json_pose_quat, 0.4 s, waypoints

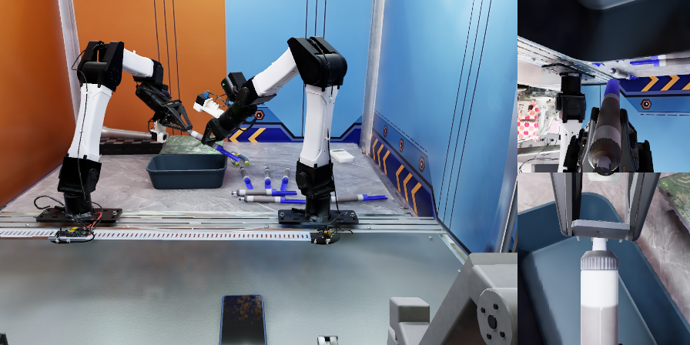R 273 7 146, 31 69 -65, 92 -38 4, 18. L 301 77 179, -37 -75 -55, 90 -43 -2, 24. Camera -976 -165 491, 94 1 -34, 1 -100 0
{"right": {"position": [0.273, 0.007, 0.146], "rotation": [0.219, -0.749, -0.513, -0.358], "gripper": 0.018}, "left": {"position": [0.301, 0.077, 0.179], "rotation": [0.247, 0.741, 0.474, -0.406], "gripper": 0.024}}

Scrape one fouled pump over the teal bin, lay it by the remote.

{"right": {"position": [0.264, -0.010, 0.123], "rotation": [0.205, -0.774, -0.510, -0.314], "gripper": 0.000}, "left": {"position": [0.318, 0.104, 0.171], "rotation": [0.234, 0.752, 0.493, -0.370], "gripper": 0.000}}
